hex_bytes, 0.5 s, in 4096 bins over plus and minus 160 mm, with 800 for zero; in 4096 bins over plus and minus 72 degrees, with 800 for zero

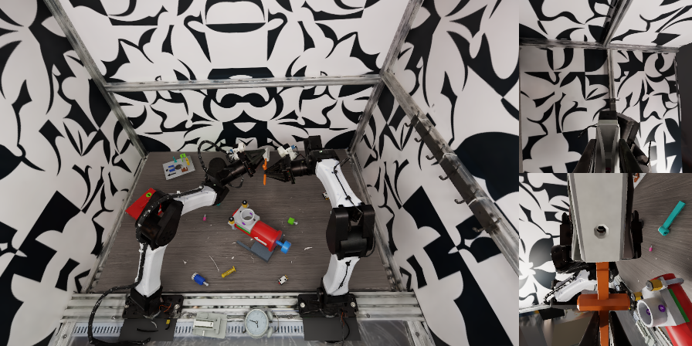R 17 640 511, -96 28 4, 28 96 3, 7. L 1 640 605, 86 -23 46, -23 -97 -5, 19. Camera 921, -2 78 62, 100 2 0

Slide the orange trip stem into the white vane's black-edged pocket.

7F87FC81F800800800FFF7E88067F1800800800FFF
